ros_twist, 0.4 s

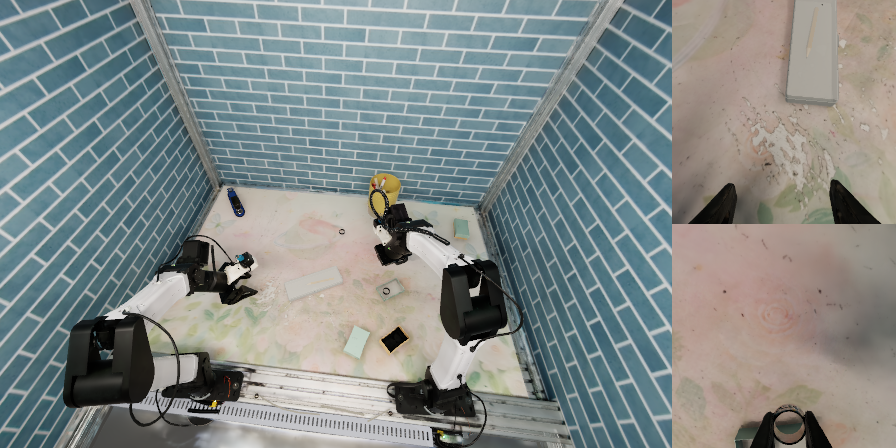R 386 -190 81, 28 13 -95, 43 -90 1, 20. L 260 227 89, 34 -61 -71, -86 -51 2, 60. Camera -122 -42 861, 64 2 -77, 5 -100 2

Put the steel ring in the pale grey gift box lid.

right_twist: {linear: {x: -0.106, y: -0.049, z: -0.018}, angular: {x: -0.03, y: 0.07, z: 0.09}}
right_gripper: {position: 0.000}
left_twist: {linear: {x: 0.000, y: 0.000, z: 0.000}, angular: {x: 0.00, y: 0.00, z: 0.00}}
left_gripper: {position: 0.060}
